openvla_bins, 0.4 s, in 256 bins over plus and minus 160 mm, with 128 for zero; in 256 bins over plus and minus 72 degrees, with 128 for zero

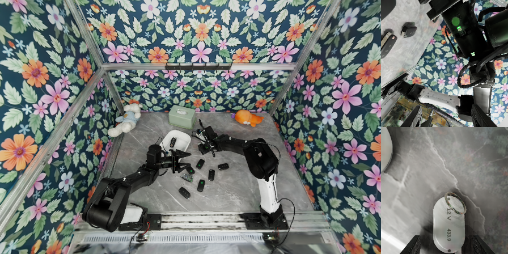R 85 135 1023, -26 24 93, 83 -44 35, 54. L -10 168 804, 96 -6 28, 4 -95 -31, 56. Camera 896, 0 -63 -78

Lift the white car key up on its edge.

128 129 129 128 128 127 148 133 130 131 127 127 129 157
